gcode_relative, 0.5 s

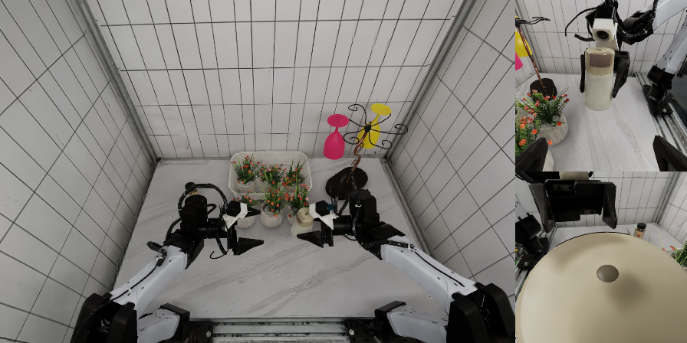R 245 -70 220, 15 94 -29, 99 -14 2, 59. L 230 63 249, 9 -99 -14, -100 -9 1, 92. Camera -129 53 905, 66 1 -75, 0 -100 -2

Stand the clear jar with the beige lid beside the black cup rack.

T1 G91 G1 X33.7 Y-64.5 Z0.1 A0.0 B0.3 C-14.0 S18.5
T2 G91 G1 X30.9 Y36.0 Z-0.3 A-0.1 B-0.3 C13.5 S93.0
